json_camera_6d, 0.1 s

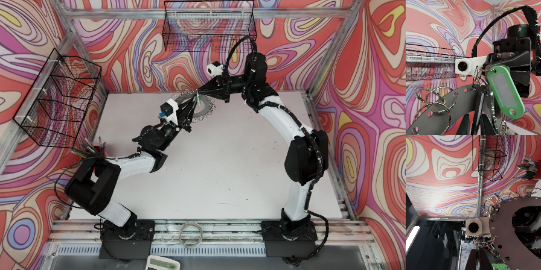R -3 -147 747, -98 19 -10, 2 55 84, 2. L -37 -112 789, 63 -78 1, 72 58 -39, 10. Camera 937, -2 -56 -83
{"right": {"position": [-0.003, -0.147, 0.747], "rotation": [-0.214, -0.815, 0.538, 0.016, 0.548, 0.836], "gripper": 0.002}, "left": {"position": [-0.037, -0.112, 0.789], "rotation": [-0.294, -0.250, -0.922, 0.721, 0.576, -0.386], "gripper": 0.010}}

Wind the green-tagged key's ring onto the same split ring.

{"right": {"position": [-0.004, -0.144, 0.761], "rotation": [-0.213, -0.795, 0.569, 0.032, 0.576, 0.817], "gripper": 0.000}, "left": {"position": [-0.040, -0.118, 0.776], "rotation": [-0.311, -0.204, -0.928, 0.728, 0.577, -0.371], "gripper": 0.009}}
